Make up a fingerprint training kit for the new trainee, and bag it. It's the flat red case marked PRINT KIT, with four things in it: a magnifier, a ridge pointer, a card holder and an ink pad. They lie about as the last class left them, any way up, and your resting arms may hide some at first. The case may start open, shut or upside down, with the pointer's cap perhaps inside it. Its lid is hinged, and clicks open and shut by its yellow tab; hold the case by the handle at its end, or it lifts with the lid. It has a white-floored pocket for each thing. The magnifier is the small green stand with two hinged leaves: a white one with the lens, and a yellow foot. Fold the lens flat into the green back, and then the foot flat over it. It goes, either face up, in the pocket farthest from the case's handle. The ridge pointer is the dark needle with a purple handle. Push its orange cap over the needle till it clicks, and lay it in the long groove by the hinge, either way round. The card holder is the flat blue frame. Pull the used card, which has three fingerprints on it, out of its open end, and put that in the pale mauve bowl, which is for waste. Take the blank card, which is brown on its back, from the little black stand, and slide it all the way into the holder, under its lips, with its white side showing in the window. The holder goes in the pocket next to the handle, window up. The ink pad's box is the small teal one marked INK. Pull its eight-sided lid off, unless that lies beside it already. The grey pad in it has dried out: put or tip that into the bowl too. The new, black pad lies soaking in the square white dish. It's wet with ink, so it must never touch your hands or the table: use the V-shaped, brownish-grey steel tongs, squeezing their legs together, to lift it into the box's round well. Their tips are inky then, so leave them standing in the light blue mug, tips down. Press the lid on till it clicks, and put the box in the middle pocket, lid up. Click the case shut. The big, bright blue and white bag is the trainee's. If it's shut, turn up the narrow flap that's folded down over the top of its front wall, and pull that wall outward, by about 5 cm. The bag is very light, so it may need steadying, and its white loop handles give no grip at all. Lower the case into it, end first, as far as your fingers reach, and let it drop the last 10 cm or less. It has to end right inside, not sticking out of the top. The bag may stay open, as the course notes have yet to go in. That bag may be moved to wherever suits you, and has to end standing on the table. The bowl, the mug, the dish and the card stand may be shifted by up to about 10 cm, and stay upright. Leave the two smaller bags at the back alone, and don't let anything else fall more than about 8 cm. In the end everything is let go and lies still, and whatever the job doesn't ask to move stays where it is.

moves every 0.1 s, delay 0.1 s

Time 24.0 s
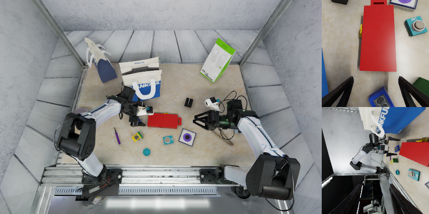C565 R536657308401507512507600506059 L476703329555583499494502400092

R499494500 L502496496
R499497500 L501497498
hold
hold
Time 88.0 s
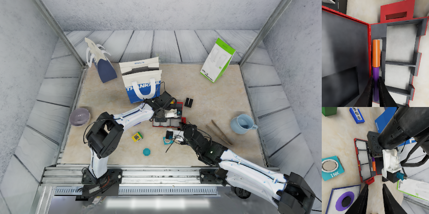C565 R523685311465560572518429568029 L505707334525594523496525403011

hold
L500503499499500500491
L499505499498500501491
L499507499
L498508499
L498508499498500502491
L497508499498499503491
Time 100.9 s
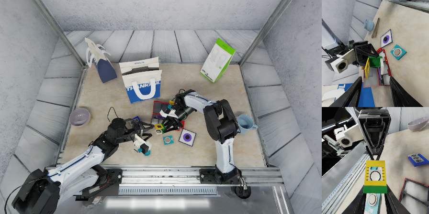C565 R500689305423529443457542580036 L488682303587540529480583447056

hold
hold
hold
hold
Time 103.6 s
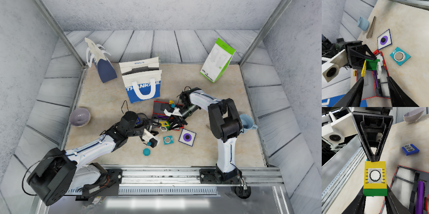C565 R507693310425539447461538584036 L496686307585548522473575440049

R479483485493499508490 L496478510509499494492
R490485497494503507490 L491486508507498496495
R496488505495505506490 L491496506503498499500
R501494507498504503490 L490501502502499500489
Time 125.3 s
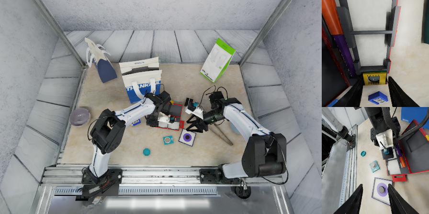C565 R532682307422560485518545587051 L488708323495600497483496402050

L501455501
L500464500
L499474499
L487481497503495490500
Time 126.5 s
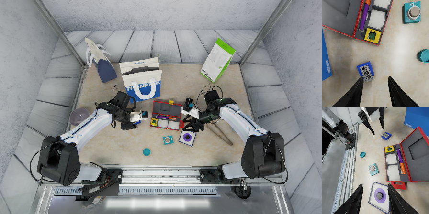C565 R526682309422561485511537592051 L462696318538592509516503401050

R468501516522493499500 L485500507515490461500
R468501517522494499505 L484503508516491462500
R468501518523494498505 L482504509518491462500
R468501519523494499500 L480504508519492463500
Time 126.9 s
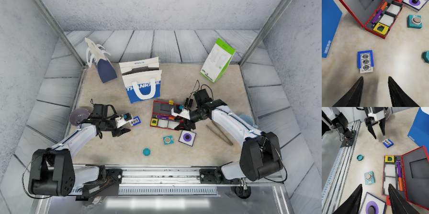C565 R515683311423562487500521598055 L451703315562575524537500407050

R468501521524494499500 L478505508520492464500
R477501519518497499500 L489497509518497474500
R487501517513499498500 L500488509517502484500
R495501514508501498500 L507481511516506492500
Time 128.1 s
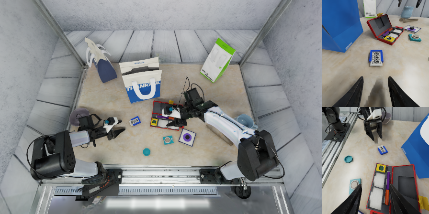C565 R506683317424565497494498600056 L443705318580542543547501412050

L500501498
hold
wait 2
L507505503
L512508507
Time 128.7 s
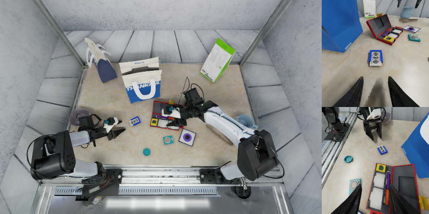C565 R506683317424565497494498600056 L444705318580542542547501411050

L512508509500500500500
L508508514
L504506516501497502500
L504506515501497503500
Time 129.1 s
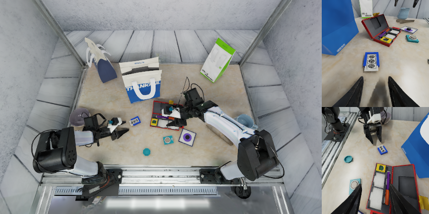C565 R506683317424565497494498600056 L449707318582541539543498410050

L502505513501497503500
L502505512501496503500
L502506512501496503500
L503506511501496502500
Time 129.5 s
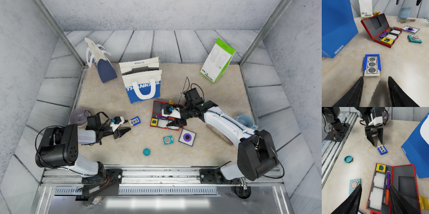C565 R506683317424565497494498600056 L452708319583541539543499410050

L502506512501496502500
L500504511501496502500
L498503510501496503500
L496502509501497503500
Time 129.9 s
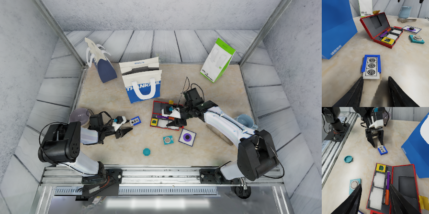C565 R506683317424565497494498600056 L453709320583541539543498410050

L496502507501497503500
L496502507501497502500
L496502507501497502500
L497502506501498502500
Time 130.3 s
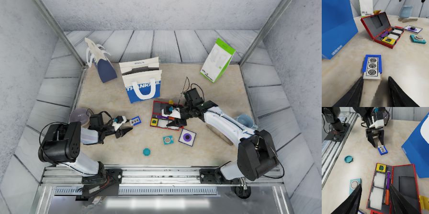C565 R506683317424565496494498600056 L453709321582541539544499410050

L497501505
L498500504
L499499503
L499499503
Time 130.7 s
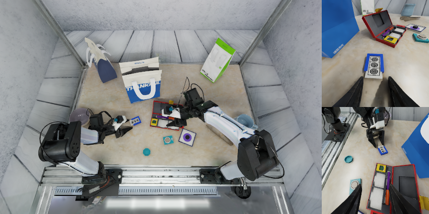C565 R506683317424565496494499600056 L453710322581543541545500411050

L499499502
L500499502
hold
L500500500500500500460
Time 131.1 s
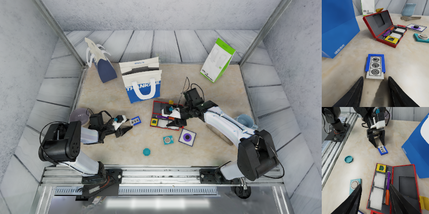C565 R506683317424565496494499600056 L453710322581543541545500411050

L500500500500500500460
L500500500500500500469
L500500500500500500490
hold
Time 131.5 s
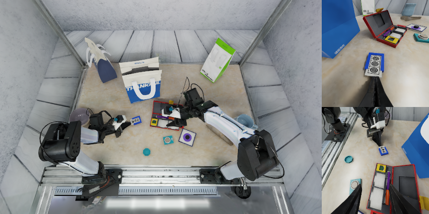C565 R506683317424565496494499600056 L453710322581543541545500411001

hold
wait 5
L500499501500502500514
L499498501500504500514
L499498502500506500525
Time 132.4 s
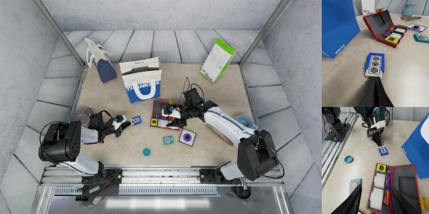C565 R506683317424565496494499600056 L453710323581543541545501411008

L500498498499508499514
L501499495498509498521
L501499493497509498514
L505500493497508498512
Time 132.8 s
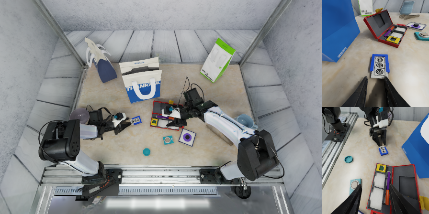C565 R506683317424565496494499600056 L452709326582544537540503408037

L507501493497507497505
L510503493498505497500
L511503494498504497500
L512501496499503497500
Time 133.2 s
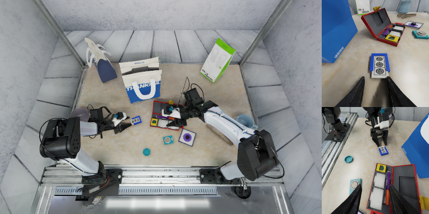C565 R506683317424565496494499600056 L452710326583545533536502407045

L510500497499502497500
L506500496499501497500
L504500496
L503500494
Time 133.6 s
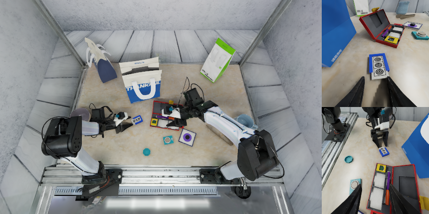C565 R506683317424565496494499600056 L454710327584544533535502406045

L503501493498501498500
L503501493497501498500
L503501493498501498500
L503500495
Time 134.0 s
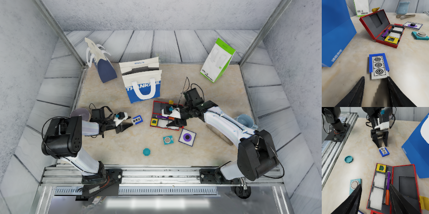C565 R506683317424565496494499600056 L454710326584543533535502406045

L503500496
L502500498
hold
hold
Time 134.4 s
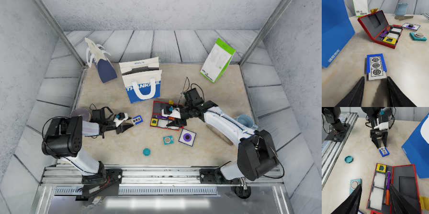C565 R506683317424565496494499600056 L455710325585543531534500406045

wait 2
L500500500500500500460
L500500500500500500460
L500500500500500500475
hold
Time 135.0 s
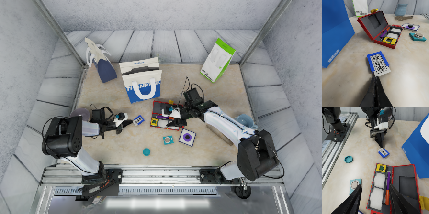C565 R506683317424565496494499600056 L455710325585542531534500406000

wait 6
L496499497
L493499494
L495499492500493500516
L498499491500487501516
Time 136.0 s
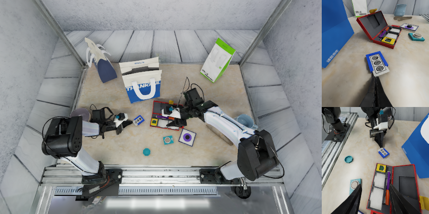C565 R506683317424565496494499600056 L455710324586542531534500406002

L500498493500482501528
L498499503500478503516
L497499510501480503509
L495499512501478503517
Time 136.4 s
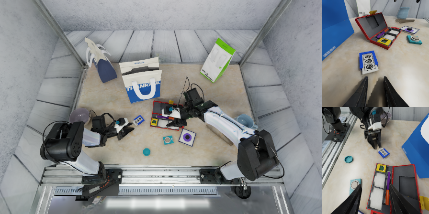C565 R506683317424565496494499600056 L457710318583540539544498410031

L495499510500477503516
L494499511501479503509
L491499514501482503500
L490499515501487503500
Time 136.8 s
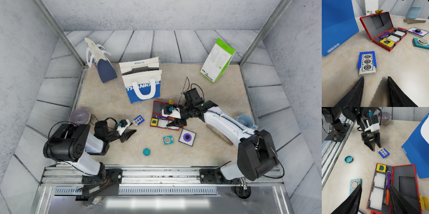C565 R506683317424565496494499600056 L458710317576542550555498417047

L490499514501490503500
L491500511501492503500
L492500510502493503500
L494500508502495502500
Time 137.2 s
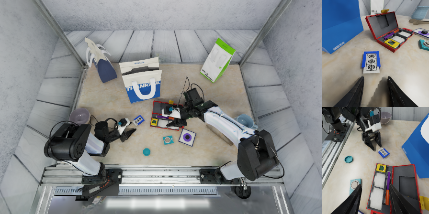C565 R506683317424565496494499600056 L457710319572542554561498421047

L496500505501497502500
L498499502
hold
hold
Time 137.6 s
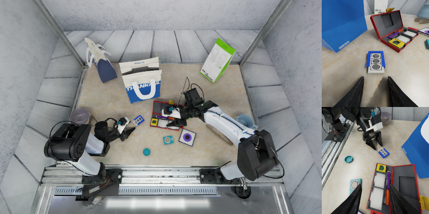C565 R506683317424565496494499600056 L456710320569543558564500423047

hold
hold
hold
hold
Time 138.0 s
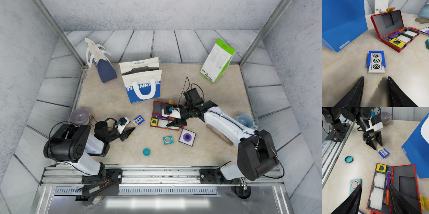C565 R506683317424565496494499600056 L456710320569544558564500423047

hold
hold
L504500502
L506500504
L508500507
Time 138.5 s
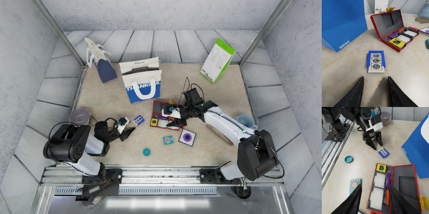C565 R506683317424565496494499600056 L456710320569544557564500423047

L508501508
L505502507
L505501507
L505500508
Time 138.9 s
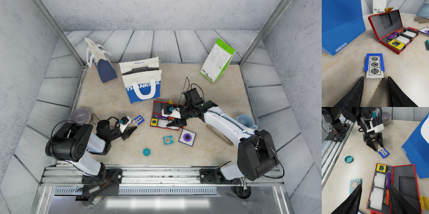C565 R506683317424565496494499600056 L458710321570544556562500422047

L505501507
L502501506
L501501505
L500501504
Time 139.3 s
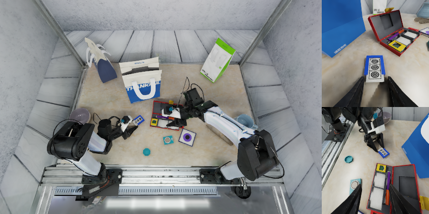C565 R506683317424565496494499600056 L460710322570544556563500422047

L500501503
L500501503
L500501502
hold
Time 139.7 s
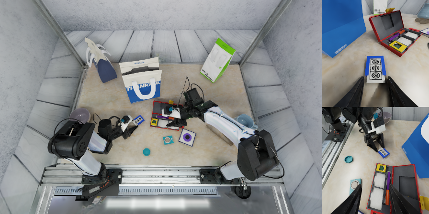C565 R506683317424565496494499600056 L460710323570543557563500422047

hold
hold
hold
L500501500500499500460
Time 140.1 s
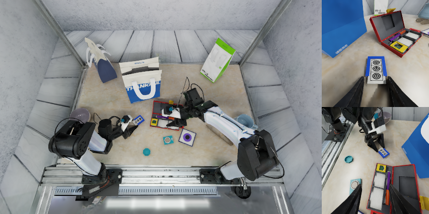C565 R506683317424565496494499600056 L460710323570543558564500423047

L500501500500499500460
L500501499500500500466
L500501498499500500466
L500501498499500500466
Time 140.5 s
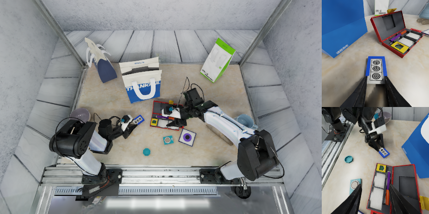C565 R506683317424565496494499600056 L460710324569543558564501423035

L500501498
hold
L500501498
hold
L500501498
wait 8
L500493499
L500486499
L501479500
L501475503
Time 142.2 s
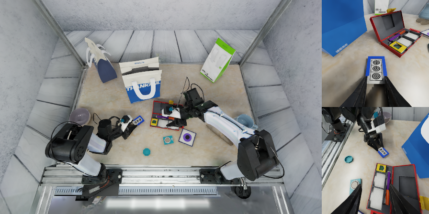C565 R506683317424565496494499600056 L459709322569545557565499424035

L507477503503505499490
L513478502504509498490
R496503500 L523479501505517496490
R492506499 L531476499508523495490
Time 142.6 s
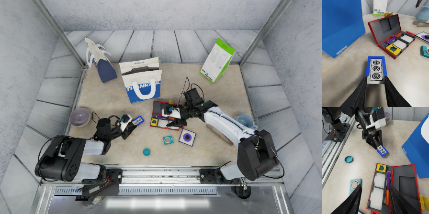C565 R506683317424565496494499600056 L461705320570547554562496422035

R489509499 L535474498510527493490
R488512500 L537475496511528493490
R489511503 L535478494510527493490
R490509504 L532479494510525493490
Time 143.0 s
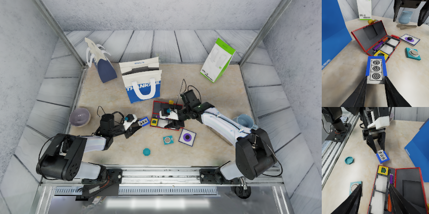C565 R503686315424564494492499600056 L470702318582543538544495410035

R492508505 L527479496510522493490
R495506505502502499500 L519482499509516494490
R498504505501502499500 L516483501508514495490
R500503505 L515484501508513495490
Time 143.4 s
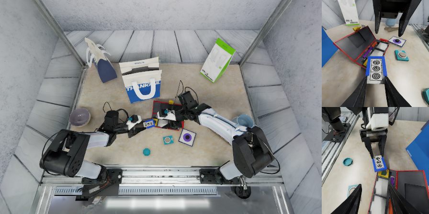C565 R501687315423564494492499600056 L476699316589539524528496404035

R500503504 L515484502508513495490
R500503504 L514485502508512494490
R500502504 L514485502508511494490
R500502503 L514485502508511494490
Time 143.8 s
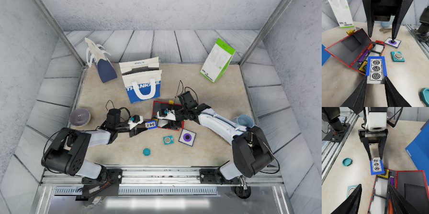C565 R500688316424564495492499600056 L479699315591537517520496402035

R500501502 L513484503508511495490
L510484504508509495490
L507486505507507495490
L506488504506505495490
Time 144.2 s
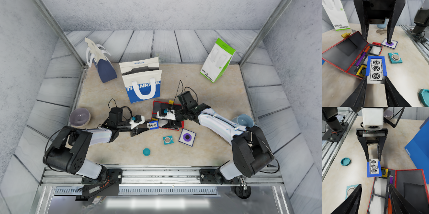C565 R501688316424565496494499600056 L481698314592536512514497401035

L505488505506505495490
L505488506507504496490
L505488506507504496490
L503491505506502497490
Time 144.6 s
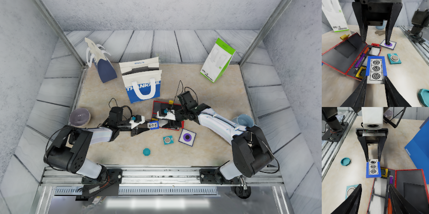C565 R501688316424565496494499600056 L482696314593534510511498401035

L502495503504501498490
L500498501
hold
hold
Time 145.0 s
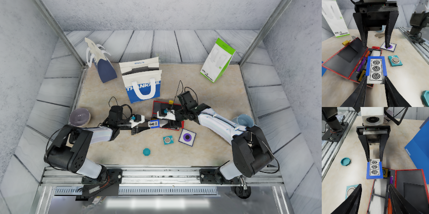C565 R501688316424565496494499600056 L483694315594532510510503400035

hold
hold
R493504499501499499500
R487506497502498498500
R486507498502498498500
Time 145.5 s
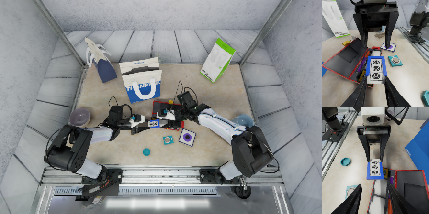C565 R500689316424565495493499600056 L483694315594531510509503400035

R487506501503499498500
R490503505503501499500
R490502506503501500500
R491500506
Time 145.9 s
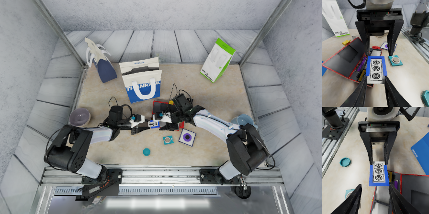C565 R496692314427568494490499600056 L483695315594532510510503401035

R490501505
R489501504 L501498499
R487502504502500502500 L502497499
R487502503502499502500 L503496499
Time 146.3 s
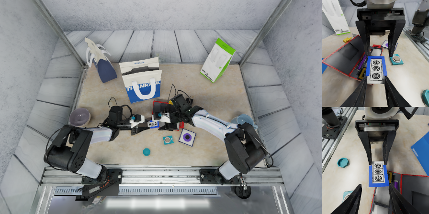C565 R495693314427568495492499600056 L482696316593534512512501401035

R489500502502499502500 L504494499501503498490
R489498502503498502500 L504493499502503497490
R490497501503498502500 L504492498503504497490
R490496501503498503500 L504492499503504497490
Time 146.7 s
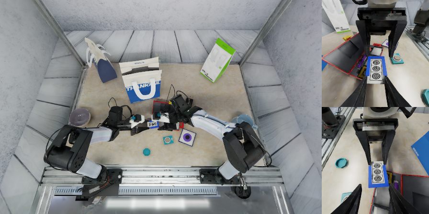C565 R495694315428569495492499600056 L482697316593535512513500401035

R490497501502498503500 L504492499503504497490
R490497501502498503500 L504492499503504497490
R491497501502498503500 L504492499503503497490
R491496501502498502500 L504492499503503497490
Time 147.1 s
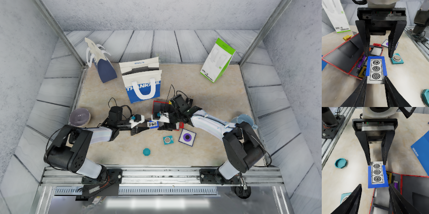C565 R495695315427569496493499600056 L482697316593535512513500401035

R491496500502498502460 L505492499503504497490
R492496501502498502460 L505492499503504497490
R492497496500497503460 L504492501504503498490
R492495502502498504481 L506493497503504497490
